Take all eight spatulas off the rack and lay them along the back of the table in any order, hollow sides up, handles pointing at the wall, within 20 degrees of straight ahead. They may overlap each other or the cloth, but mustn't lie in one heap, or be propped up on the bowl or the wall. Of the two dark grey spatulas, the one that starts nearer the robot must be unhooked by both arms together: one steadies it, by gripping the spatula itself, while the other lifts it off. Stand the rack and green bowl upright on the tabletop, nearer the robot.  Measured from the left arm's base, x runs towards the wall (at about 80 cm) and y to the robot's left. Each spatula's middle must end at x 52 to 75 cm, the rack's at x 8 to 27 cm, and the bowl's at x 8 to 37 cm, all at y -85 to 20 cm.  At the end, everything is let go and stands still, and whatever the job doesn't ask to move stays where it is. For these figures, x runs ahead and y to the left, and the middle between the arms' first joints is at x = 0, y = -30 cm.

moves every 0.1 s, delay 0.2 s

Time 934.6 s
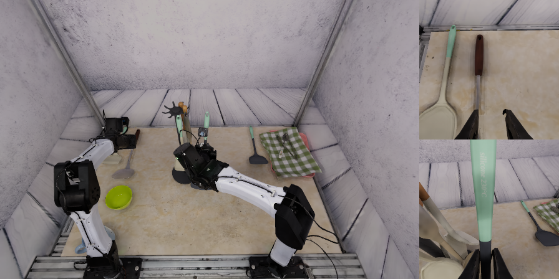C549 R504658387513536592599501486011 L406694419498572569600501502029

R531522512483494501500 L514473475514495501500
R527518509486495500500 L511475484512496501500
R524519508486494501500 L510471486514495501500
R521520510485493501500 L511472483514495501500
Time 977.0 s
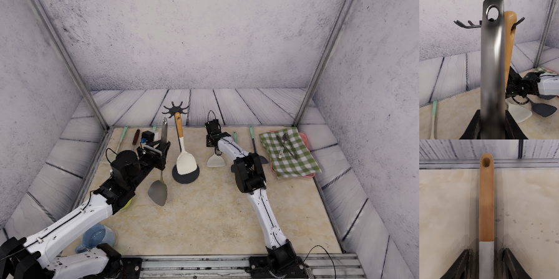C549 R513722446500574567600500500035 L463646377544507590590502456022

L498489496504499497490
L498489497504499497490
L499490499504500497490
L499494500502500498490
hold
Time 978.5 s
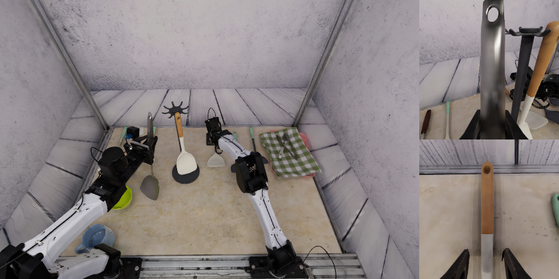C549 R512714444499573568600501501035 L450644383538504592592500462022

R502482489 L488505530490499502490
R501478490503499500500 L490509530488498503490
R501477487505499500500 L492512532485498503490
R501476484506498501500 L490512541483496503490
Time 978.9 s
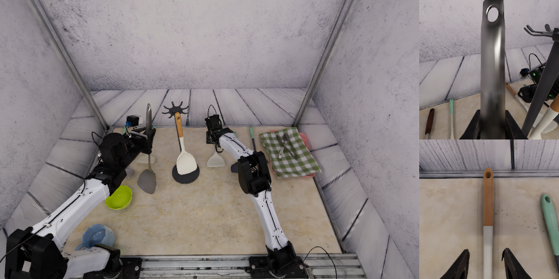C549 R513707440498573568600501501035 L447644393536512593593498464022

R499475492508499501500 L490512532486496503490
R498470493512498502500 L490517530485496503490
R499469491514498502500 L489521531483495503490
R501470485514497502500 L486521540481494504490
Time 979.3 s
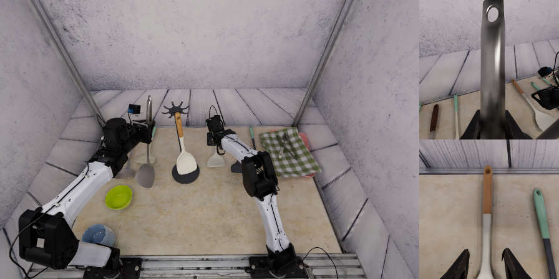C549 R513702434497572570600502503035 L444645404532523592595497468022

R499472494513498502500 L488519529484495503490
R498468495515497502500 L489526525483494503490
R499467491516497502500 L490532525481493504490
R501470484516497501500 L489533532480492504490
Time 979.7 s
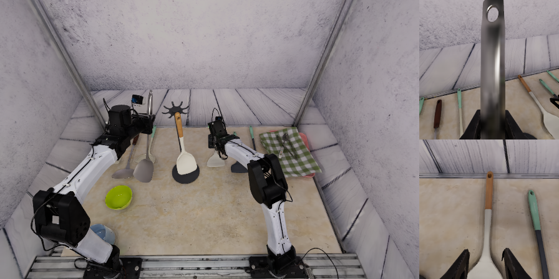C549 R514695427493565576600504505035 L442648415527535590596495473022

R499464483518496502500 L489540532479491505490
R497460485520496503500 L488547527477491505490
R497461486519496503500 L489549522477491505490
R495463487519497503500 L492552518477491505490
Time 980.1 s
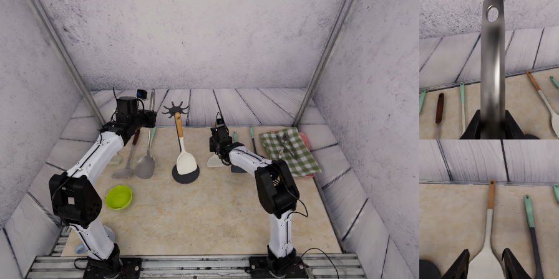C549 R515689418489556582599505510035 L441655427520549585598495480022

R494465487519497503500 L493556514477491505490
R493468485518497503500 L495558512477491505490
R495475492514498502500 L495547505481493504490
R493474492515498502500 L496548504482493504490
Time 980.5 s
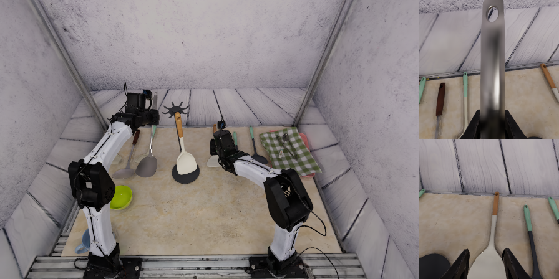C549 R514680410484544588599506515035 L439666436511562578599495489022

R491473489516498502500 L499549503482493504490
R489474483516497502500 L501551507482493504490
R484470480518497503500 L501559506482495504490
R482466480521497504500 L500565502482495504490
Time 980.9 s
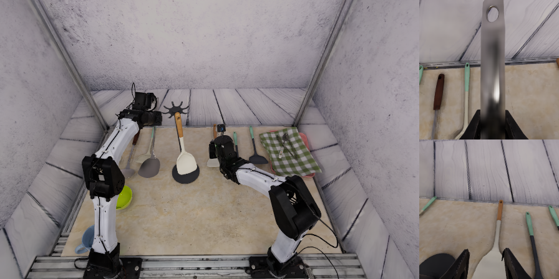C549 R511676404480534592598506520035 L439676441505570571600496496022

R485471485518498503500 L497556496485496504490
R482472484519498504500 L498552496488497503490
R479471483520498504500 L499548498491498503490
R482475485517499504500 L500543498493499502490
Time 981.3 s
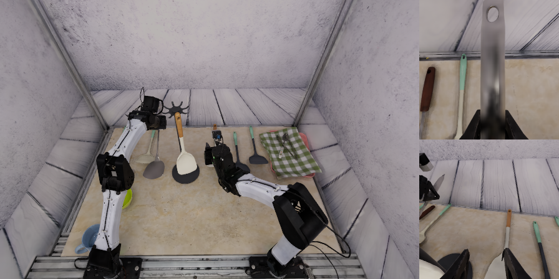C549 R505669397474520595597505525035 L439690444501577564600498500022

R478474484518499504500 L500551500493500502490
R477473484519499505500 L500557501493500502490
R480478485517499504500 L500550502494500502490
R477483484516499503500 L500551503494500502490
